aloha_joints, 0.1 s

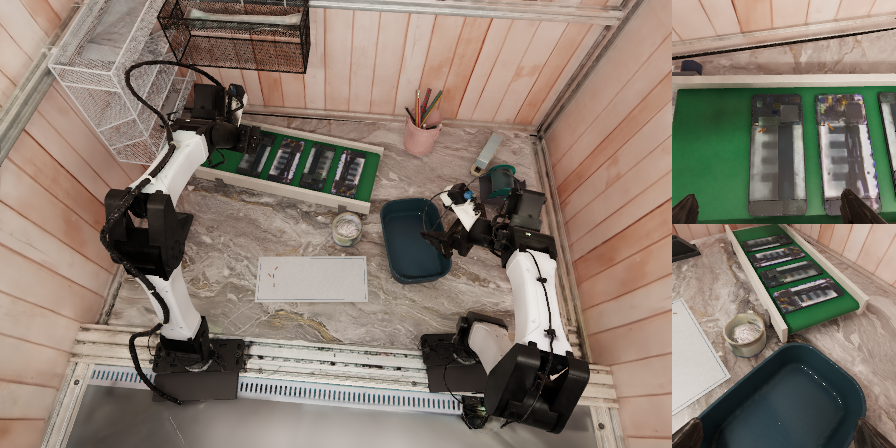R joints -16 55 39 -40 -52 -49, 247 -238 186, 55 67 -51, 77 -64 -2, 92. L joints -8 110 92 -32 6 7, 510 220 169, 61 -18 -77, -29 -96 -1, 85. Camera -151 0 942, 46 -2 -89, -3 -100 0
[-0.137, 1.921, 1.604, -0.558, 0.102, 0.125, 0.91, -0.287, 0.955, 0.678, -0.702, -0.914, -0.854, 0.99]

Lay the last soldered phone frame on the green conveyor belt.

[-0.140, 1.929, 1.605, -0.562, 0.099, 0.129, 0.91, -0.287, 0.955, 0.678, -0.702, -0.914, -0.854, 1.00]
